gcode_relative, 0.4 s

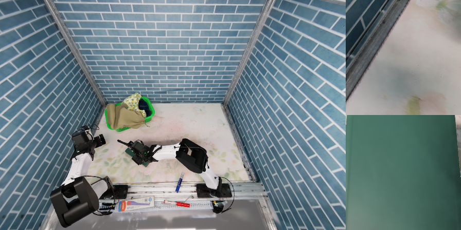R 217 169 35, 34 50 -80, 83 -56 0, 68. L 284 448 131, 71 33 -63, 42 -91 0, 94. Camera -142 -50 879, 65 -2 -76, -2 -100 1

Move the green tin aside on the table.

T1 G91 G1 X7.2 Y30.6 Z-4.4 A0.0 B-0.1 C-4.2 S27.1
